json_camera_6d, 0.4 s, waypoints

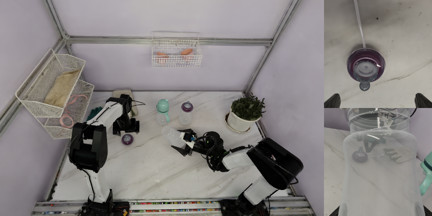R 73 154 845, -88 -23 41, 38 -86 33, 78. L -178 133 912, 5 61 79, 99 -10 2, 85. Camera 870, 2 -65 -76
{"right": {"position": [0.073, 0.154, 0.845], "rotation": [-0.277, -0.447, -0.851, 0.377, -0.865, 0.332], "gripper": 0.078}, "left": {"position": [-0.178, 0.133, 0.912], "rotation": [-0.088, -0.787, 0.610, 0.995, -0.099, 0.016], "gripper": 0.085}}

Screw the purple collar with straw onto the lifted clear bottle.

{"right": {"position": [0.073, 0.153, 0.846], "rotation": [-0.277, -0.448, -0.850, 0.382, -0.863, 0.330], "gripper": 0.037}, "left": {"position": [-0.192, 0.136, 0.919], "rotation": [-0.144, -0.750, 0.645, 0.989, -0.093, 0.113], "gripper": 0.086}}
